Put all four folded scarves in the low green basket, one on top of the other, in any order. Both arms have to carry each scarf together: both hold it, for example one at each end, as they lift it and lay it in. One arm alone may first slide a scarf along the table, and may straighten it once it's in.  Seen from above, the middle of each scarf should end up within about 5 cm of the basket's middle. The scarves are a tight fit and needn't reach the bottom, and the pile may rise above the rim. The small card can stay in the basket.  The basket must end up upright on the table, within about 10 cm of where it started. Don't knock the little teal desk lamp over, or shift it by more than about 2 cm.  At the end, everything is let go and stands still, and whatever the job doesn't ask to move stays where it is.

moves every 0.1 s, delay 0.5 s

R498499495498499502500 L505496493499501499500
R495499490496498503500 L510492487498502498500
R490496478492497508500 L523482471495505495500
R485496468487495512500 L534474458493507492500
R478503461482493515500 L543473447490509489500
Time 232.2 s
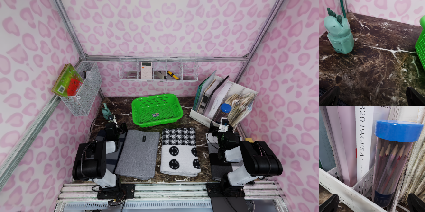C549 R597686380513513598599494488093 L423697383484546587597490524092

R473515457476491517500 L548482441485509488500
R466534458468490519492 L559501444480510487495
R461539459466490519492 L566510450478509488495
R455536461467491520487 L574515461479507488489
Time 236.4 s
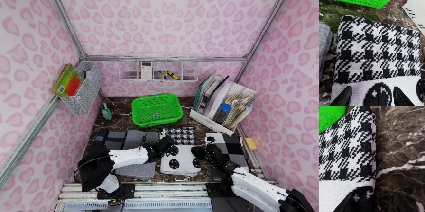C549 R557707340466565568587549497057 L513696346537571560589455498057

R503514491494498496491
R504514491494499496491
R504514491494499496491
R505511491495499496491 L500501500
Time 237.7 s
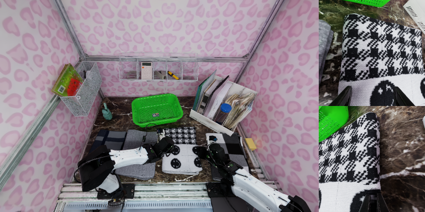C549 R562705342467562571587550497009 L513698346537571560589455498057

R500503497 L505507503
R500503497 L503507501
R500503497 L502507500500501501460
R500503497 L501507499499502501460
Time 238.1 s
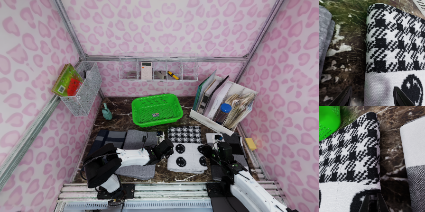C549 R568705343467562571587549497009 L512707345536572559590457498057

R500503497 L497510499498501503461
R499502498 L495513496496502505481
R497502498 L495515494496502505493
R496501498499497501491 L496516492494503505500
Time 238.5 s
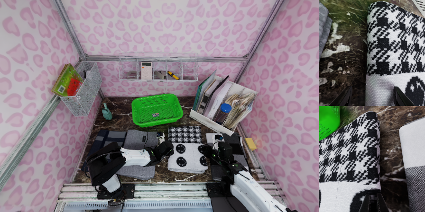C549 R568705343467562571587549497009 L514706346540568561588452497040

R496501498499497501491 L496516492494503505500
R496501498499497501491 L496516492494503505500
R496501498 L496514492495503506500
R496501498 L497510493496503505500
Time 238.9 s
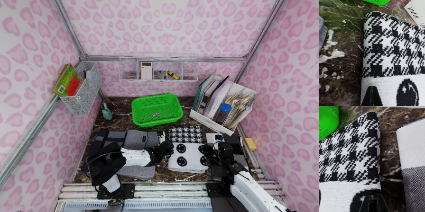C549 R569705344469562572588547497009 L515705348539565565587451496000

R494500498499498498491 L499506493498503508500
R492499498499498495491 L500502493499503510500
R490497498498498491491 L502500494499502514500
R488495498498499489491 L505499494499502516500
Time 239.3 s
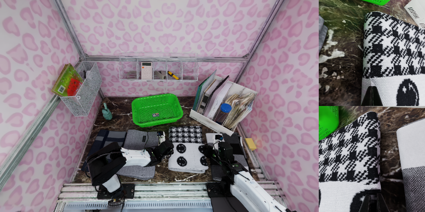C549 R569705344469562572588547497009 L515705348539565565587451496000

R487493498497499488491 L509496494499502516500
R486491497497499489491 L513493493499503515500
R486488495497499490491 L517487490499504513500
R486484493497499490491 L520481489499504511500
R487478491498500493491 L523471487500504507500
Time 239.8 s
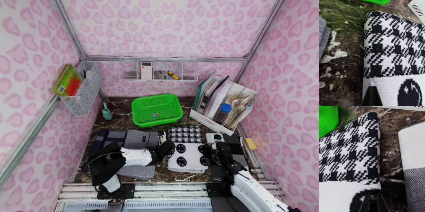C549 R568704344474565572592539498009 L514704348531570565592462497000

R489471491498500495491 L525462488501503503500
R495465491 L523453490503502498500
R499457494502504501491 L514452494503499496500
R499458499505505503491 L507457499504497495500
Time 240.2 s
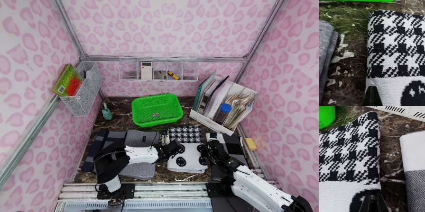C549 R566702343485569571597523498009 L513704346515576563598483498000

R500459504508506505491 L503460501504496495500
R501462513511509506491 L501467502505496495500
R499463518513509508491 L502470503505497494500
R497464521514509508491 L503472505506497494500
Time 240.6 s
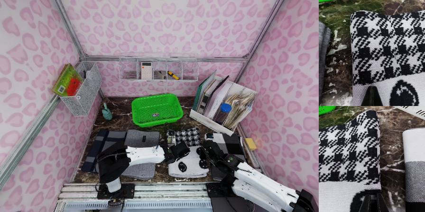C549 R564699337488576564599514502009 L519698341514579560599489492000

R496463523516509509491 L504472506506497493500
R495462524516509509491 L504471507507497493500
R495462524516509510491 L505471507507497492500
R495466523515509509491 L505474507506497493500
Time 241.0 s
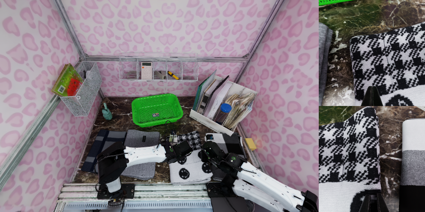C549 R565697332489581557599510505009 L520694339512580558599491492000

R498474520513508506491 L504482505504498495500
R501482516510507503491 L502493503502499498500
R502488512508505501491
R501492508505503501491 L500502500
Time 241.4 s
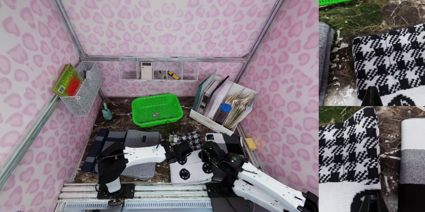C549 R564696332488581558599511504009 L519693339513580559599490493000

R500495505503501500491 L500503500
R499498502 L500503499
L500503500
L500503499
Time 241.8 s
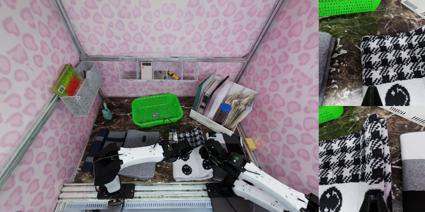C549 R563689336487574566598518499009 L521687341516576563599485494000

L500503499
L499503499
L499503499
L499503499
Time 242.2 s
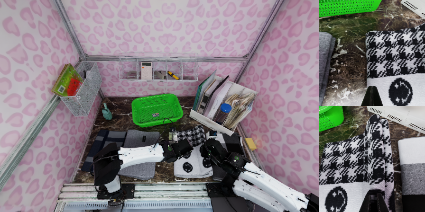C549 R563688338488572568598518498009 L521687341516576563599485494000

L499503499
L499502499
L499502499
R501504500500499502491 L498503501500500499514
R502508501500500504491 L497504502499500497507
R504519503499499508491 L494507505499500492519
R507531504497499511491 L493506507498500486512
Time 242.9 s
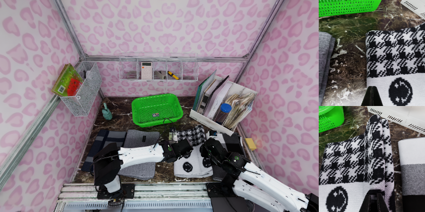C549 R563688338488572568598518498009 L521687341516576563599484494000

R507540504496498514491 L491505511498500482526
R502539505497496516491 L494503514498501479517
R497537505498493518491 L499502513498502478526
R494537503498492519491 L502501512499502478518
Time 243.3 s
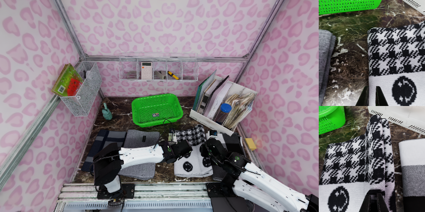C549 R564688339486570570598521498009 L519690340516576563599484494012

R490528502499491517491 L507497509499503482511
R487521501500490514491 L510493508500503485500
R486513499500491510491 L512489506501503489500
R488512495499492506491 L510490504501503492500
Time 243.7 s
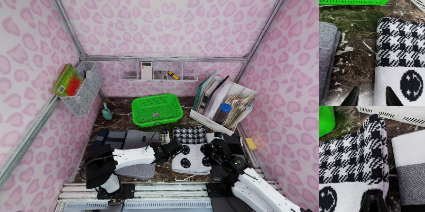C549 R570698342483569570594533490009 L512696343524576561596471498045

R490511492497493504491 L507491503501502495500
R492513490496494503491 L504493503501502496500
R493514490496495503491 L503493503501502497500
R493514490495495503491 L503494503501502497500
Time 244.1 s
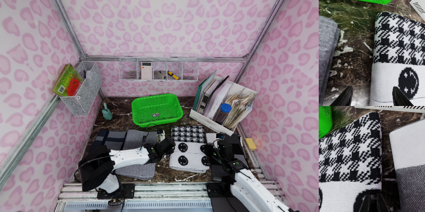C549 R571703345473565571589545493009 L512697345534573560591459499055

R494513490495495502491 L503494503
R496510492496496502491 L502496502
R497510492496498501491 L501498501
R498510492496499500491
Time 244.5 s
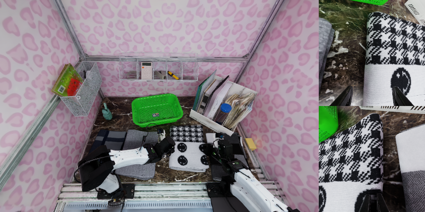C549 R570703345470564571589546495009 L513697345536572559590457497055

R500509493495500500491
R500509493495500499491
R500509493495500499491
R501509493495500499491
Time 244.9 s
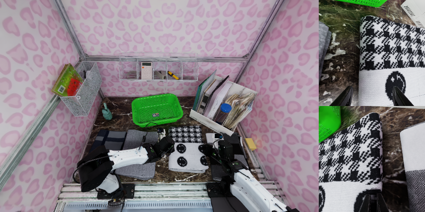C549 R568703344467563570588548498009 L514695345538571559589455496055

R501509493495500499491
R501508494496500500491
R501507495496500500491
R501507495496500500491
R501507495496500500491
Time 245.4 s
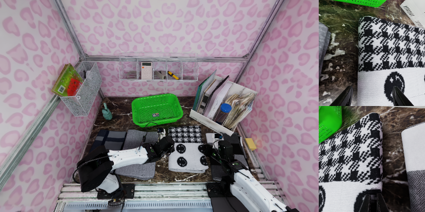C549 R568703344466563570587548499009 L514695345539571559589455496055

R501507495496500500491
R501507495497500500491
R501506495497500500491
R501506495497500500491
R501506495497500499491
R501506495497500499491
R501506496497500499491
R501506496497500499491
R501506496
R501506496
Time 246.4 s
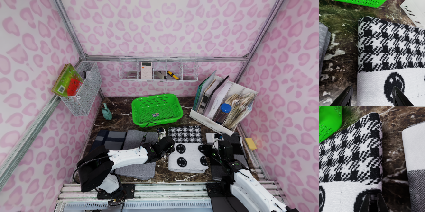C549 R568703344466563570587549499009 L514695345539571559589455496055

R501506496
R501506496
R501506496
R501505496
R503506495 L501504499
R504506494498498499491 L501508498
R505507493498496499491 L502518496500498500500
R505508492498495499491 L503528494
R504508493498496498491 L503536493499497501500
R504509494498498497491 L504539493499497501500
R504509495498500497491 L505530495
R504509495497500497491 L505522497
R504509496497501497491 L504513499
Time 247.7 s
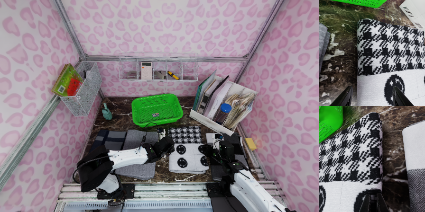C549 R568703343463562569587550501009 L514697345539570560589454496055

R504508496497501498491 L503509499
R504508496497501498491 L503506499501499499460
R504508496497501497491 L502506498501499500460
R504508496497501497491 L500509497500499501462
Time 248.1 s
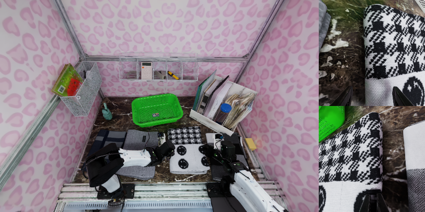C549 R569704343462562568587550503009 L514706344536572559590456498055

R504508496497501497491 L497514494498500504483
R503508495497500497491 L498516492497502504492
R503508495497500498491 L498515492497502504492
R503508495497500498491 L498515493496502504492
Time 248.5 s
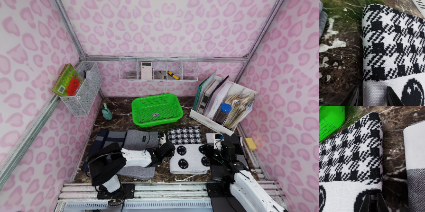C549 R569704343462562568587550503009 L515706345538568562588452499018

R502508496497500497491 L498512493497502504492
R502508496497500496491 L499509492498502505492
R500506496497500493491 L501505492499503508492
R497504496497500490491 L503501493500503512492
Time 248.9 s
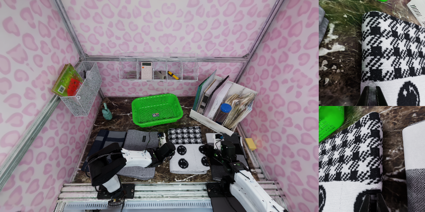C549 R569704343462562569587550503009 L515705345537567564588452499009

R494502496497500486491 L507499493499503516492
R492500496497501484491 L510497493499503518492
R490495496497501484491 L513492493499503518492
R488489496497501486491 L515487493499503517492
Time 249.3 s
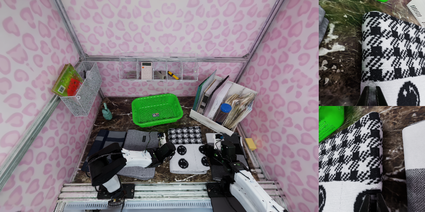C549 R569704343463563568587549503009 L515705345536567565588453500009

R488480495498500489491 L518478491499503514492
R487472496499499492491 L520472491499503511492
R487461497501499497491 L519463491500502504492
R487451501504498500491 L516456492500501500492
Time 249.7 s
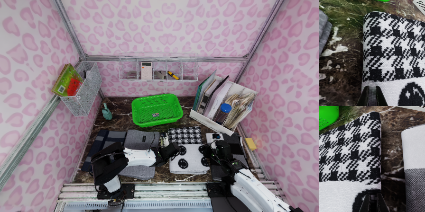C549 R568704342476569568595532501009 L515704345523572565595469500009

R485449506508497504491 L511459495
R484448512512496506491 L504462500502498498492
R483454517514496507491 L498470505504497498492
R482457522515496508491 L497474507505497498492
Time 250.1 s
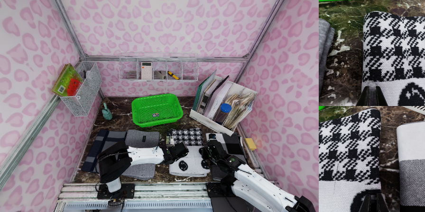C549 R568702337490578562599515497009 L519699342512577563599487497009

R480459525516496509491 L498475510506497497492
R479459526517496510491 L500474511506497496492
R478459527518496510491 L500474511506497496492
R478459528518496510491 L500474512506497496492
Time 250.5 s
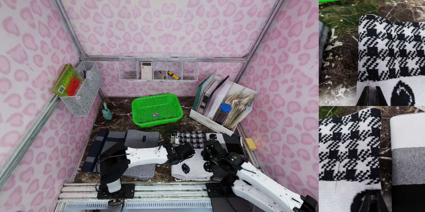C549 R569698333494583556599511496009 L522694338513579559599488495009

R479462526517496510491 L499476511506497496492
R482468524515497509491 L498483510506497497492
R485476520513499508491 L496491509505497499492
R488482517511500507491 L496497507503497501492
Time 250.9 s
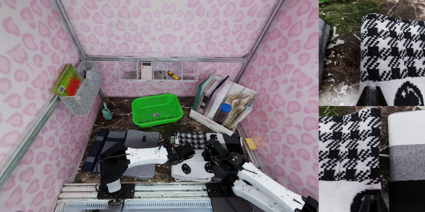C549 R570698332494584555599510495009 L522693337513580559599488494009

R491485514509501506491 L497499506502498501492
R494489512507502504491 L499500504
R496492509505502503491 L500501502
R498494506503502502491
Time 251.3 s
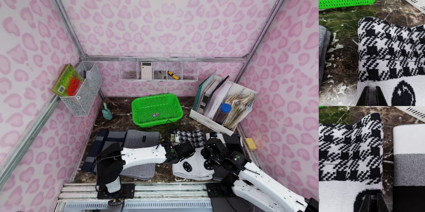C549 R567693334490580559599513500009 L523688338516578561599484495009

R500497504502502501491 L502502499
R501498503 L502503498
R501499502 L502504497
R501499502 L502504497
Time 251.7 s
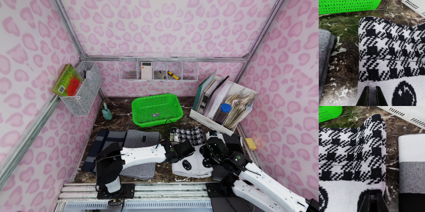C549 R564689337485575564598517502009 L522687340514576564599485497009

R501499502 L502504497
R501498502 L502504497
R501498502 L502504497
R501498502 L502504497
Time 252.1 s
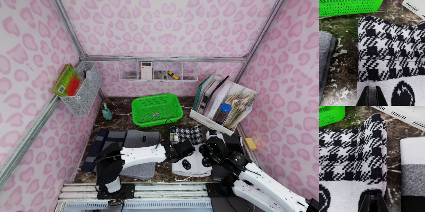C549 R564689338484575565598518503009 L521686340513575564599485497009

R501498502 L501504497
R501498502 L501503497
R501498501 L501503497
R501499501 L501502497
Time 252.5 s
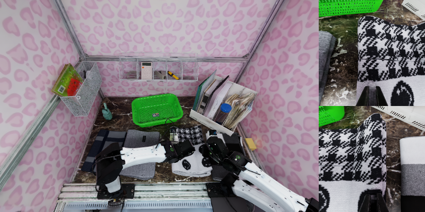C549 R564689338485575565598518502009 L522686341513575564599485497009

R501499501 L501502497
R501499501 L501502497
L501502497
L501502498
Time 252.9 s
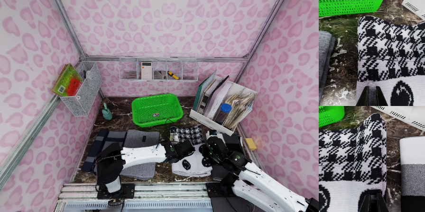C549 R564689338485575565598518502009 L522687341513576564599485497009

L500501498
L500501498
L501501498
L500501498
L500501498
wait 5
R497492500 L497493498
R495484500 L494485498
R484463501501498500491 L483465496500498500492
R476449503501497500491 L473446495501496499492
R465442508500494500491 L459432495501493499492
R461443512499492499491 L448429496501490500492
R462456524498493498491 L443445509500491503492
R463466534499494498491 L443461522499492505492
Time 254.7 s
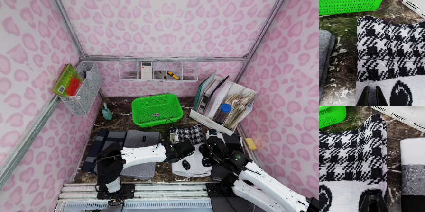C549 R562684338484574565598519503009 L521686340513576563599486498009

R464482549498495499491 L448480540498495506492
R465489559499495501491 L455488552499498504492
R462495568499494503491 L461491561501500501492
R459497571499493505491 L467489566503502498492
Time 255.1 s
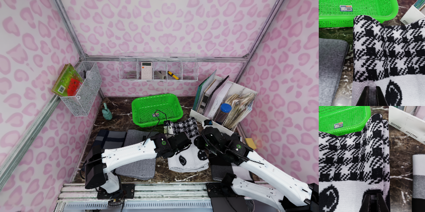C549 R548664342478573564597520511009 L511663341512574566597478506009

R458496573500493506491 L471489569504502496492
R459495575501493507491 L474490572504502496492
R460495575501494507491 L475493573504502496492
R461497575500494507491 L475494573504502496492
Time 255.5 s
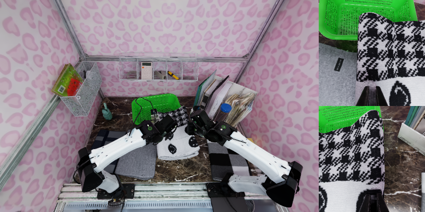C549 R538660360479576562598517513009 L493660356502578563597484516009

R465500570500494506491 L478495568505502496492
R472504564499495505491 L483496563504503497492
R482510554498496503491 L490500555504504498492
R488513548497497502491 L495503550503504499492
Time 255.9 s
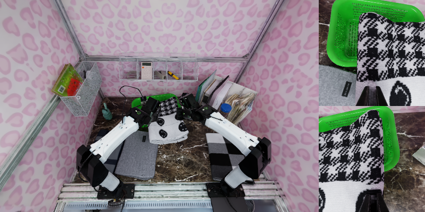C549 R526660381474575560597520517009 L482659376503578563596481519009

R494520537497498501491 L498511538502504500492
R497526529497498501491 L499516530501504500492
R500535516497499500491 L501523517501503500492
R500537510 L501527511502503500492
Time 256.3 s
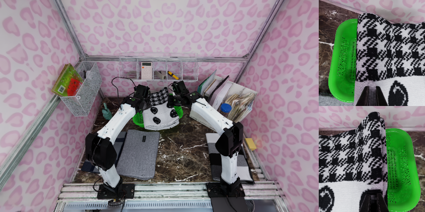C549 R513659407467572561594525521009 L472660400504576565595477522009

R501537508 L498528507503502500492
R504531507501498503491 L494530505
R502518505503496506491 L494526503503502499492
R501508505504497507491 L496520502504502497492
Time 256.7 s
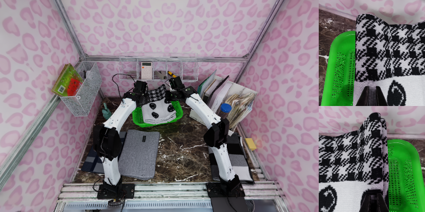C549 R511664416467573559594525521009 L471665410505576564595477521009

R503505504504497507491 L497514502505501496492
R504508504503497506491 L496509502505501496492
R504509503502498505491 L498506502505501497492
R504507504502498504491 L499505502505502498492
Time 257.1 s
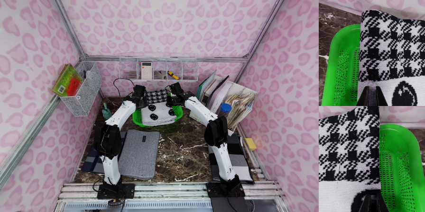C549 R516680418472578556596521518009 L467676411503578563596480521009

R503509503502498504491 L498509501505501499492
R503512503502498504491 L499513501504501499492
R503516502502499503491 L499516501503501500492
R504517503502499503491 L499517502503501500492
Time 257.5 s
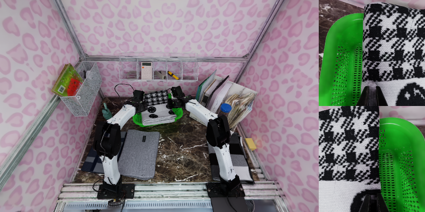C549 R516686418469576557595524520009 L466684410504578563595478521009

R504517503502499503491 L499520502503501500492
R504519503 L499524502
R504517502 L499522502
R504516501 L500521501
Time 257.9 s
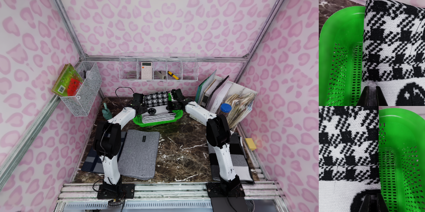C549 R516692418468575557595525521009 L465689410505577564595477520009

R504514499498498501517 L499518499499502501518
R503513498498498500517 L499516498499501501518
R503513497497498500514 L499514497498501501515
R501515494496497500500 L497511499
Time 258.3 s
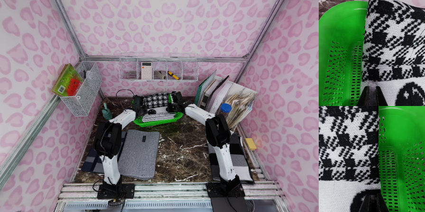C549 R516696419467573560594526521009 L465693411506574567595475519009

R499517492495497500500 L497509500
R499517491494496500500 L496509500
R499516491494497499500 L496508500
R499514493495497499500 L496505501
